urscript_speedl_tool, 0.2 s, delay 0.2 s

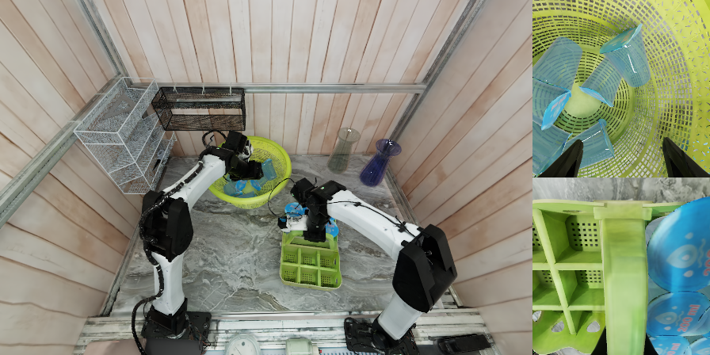R 152 693 308, 1 100 -1, 13 1 99, 16. L -53 646 543, 39 83 39, 92 -33 -22, 71. Camera 799, 0 77 64, 100 0 0

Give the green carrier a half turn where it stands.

speedl(in_tool([-0.003, 0.000, 0.003, 0.00, 0.00, 0.00]), a=5) # right
rq_move(255) # right
speedl(in_tool([0.073, -0.014, 0.061, -0.32, 0.13, -0.24]), a=5) # left
rq_move(47) # left
